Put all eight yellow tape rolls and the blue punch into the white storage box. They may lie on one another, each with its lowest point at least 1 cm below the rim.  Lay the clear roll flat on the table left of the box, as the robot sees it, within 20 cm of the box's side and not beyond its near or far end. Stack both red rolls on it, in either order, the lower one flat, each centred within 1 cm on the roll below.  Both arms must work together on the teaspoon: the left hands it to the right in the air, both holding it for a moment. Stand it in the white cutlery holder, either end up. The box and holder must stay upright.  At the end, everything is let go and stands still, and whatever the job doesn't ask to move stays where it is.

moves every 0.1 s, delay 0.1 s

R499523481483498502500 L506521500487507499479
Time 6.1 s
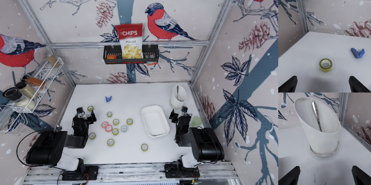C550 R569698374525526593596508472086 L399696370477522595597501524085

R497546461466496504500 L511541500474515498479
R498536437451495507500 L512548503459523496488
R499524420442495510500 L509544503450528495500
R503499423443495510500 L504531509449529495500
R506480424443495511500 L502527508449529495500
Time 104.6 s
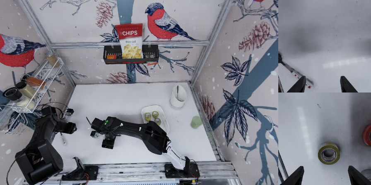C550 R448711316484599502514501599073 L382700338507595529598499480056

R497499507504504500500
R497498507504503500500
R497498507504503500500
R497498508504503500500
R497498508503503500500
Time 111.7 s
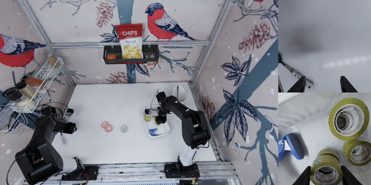C550 R530710356483598505518498598049 L382700338507595529598499480052

R497489503502501502510 L476505495501474501489
R493479507504503505500 L467507492501463502500
R485459513518511515500 L464509490501454502500
R477439520532519526500 L463509490502449502500
R474427518543527533500 L465508491503451503500
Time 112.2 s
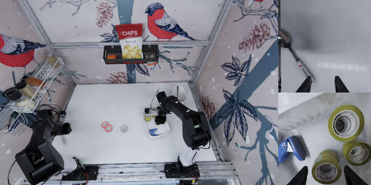C550 R527705356475596514525492597059 L373703335495596528598498522037

R472423518549531538500 L466508492504455503500
R474429518551534540500 L468509493503466503500
R475430517552535542500 L469512494503474502500
R479424515554538545500 L478515495501485501500
R484414512556541549500 L487518495499492500500
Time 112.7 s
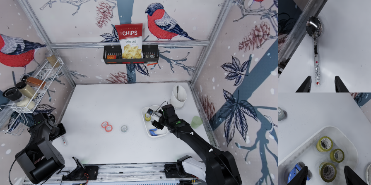C550 R517690353458559569562463569059 L363707332484595527581497559037

R484418504552539550500 L494512497499497501500
R485425496547537550500 L495507499
R480441490536529541500 L495504500
R474455485527521532500 L495504500
R477459486518513524500 L496504499
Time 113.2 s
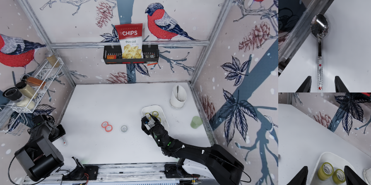C550 R500683349463515592584463540059 L362709331483595526580497560037

R485459492511509520500 L497504498
R500457501508508518500 L497504498
R503463504507507515500 L498502499
R504470504505506513500 L498501500
R504473503505505513500
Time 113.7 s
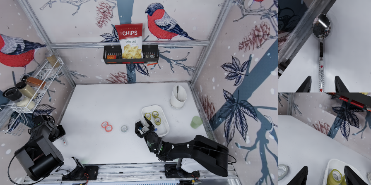C550 R495679346465507593587466535059 L361710331482595525579499561037

R503473503505504512500
R503473503505504512500
R502477502504503511500
R501482501503502509500
R501490500501501505500
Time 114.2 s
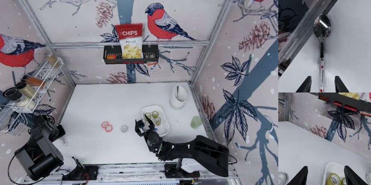C550 R496674347467501595591471531059 L361710331482595525579499561037

R501497500
hold
R499504500
R499505500
R499504500
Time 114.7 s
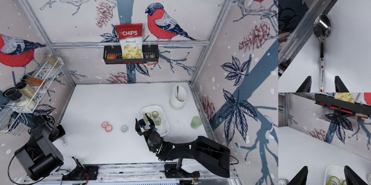C550 R496671347468498595592475530059 L361710331482595525579499561037

R499504500
R499504500
R499503500
R499502500
hold
hold
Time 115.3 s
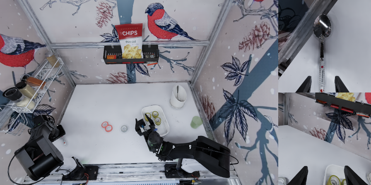C550 R496672347468499595592474530059 L361710331482595525579499561037

L496506503501501501500
L491512506502502502500
L491520506502501502500
L493526505
L498522502501501501500
L500516501500501500500
